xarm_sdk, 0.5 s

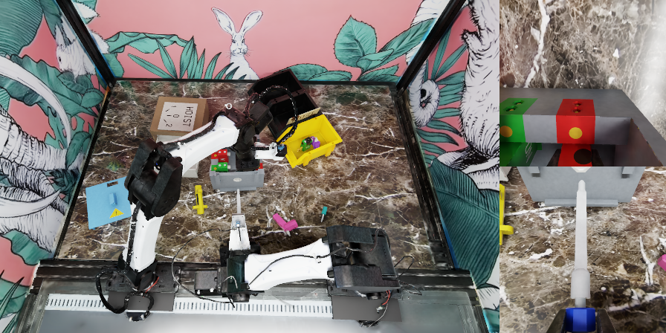R 107 38 72, 76 6 -65, 7 -100 0, 21. L 333 11 71, 3 -16 -99, -100 -7 -2, 20. Camera -97 6 875, 47 1 -88, 2 -100 0
right.set_servo_cartesian([107.3, 38.4, 72.3, -179.8, -49.4, 4.0])
right.set_gripper_position(188)
left.set_servo_cartesian([332.8, 11.2, 71.2, -178.6, -9.5, -86.3])
left.set_gripper_position(183)

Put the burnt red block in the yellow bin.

right.set_servo_cartesian([107.4, 38.4, 72.3, -179.9, -49.3, 4.2])
right.set_gripper_position(0)
left.set_servo_cartesian([330.4, 39.4, 73.2, -179.8, -8.3, -86.3])
left.set_gripper_position(163)
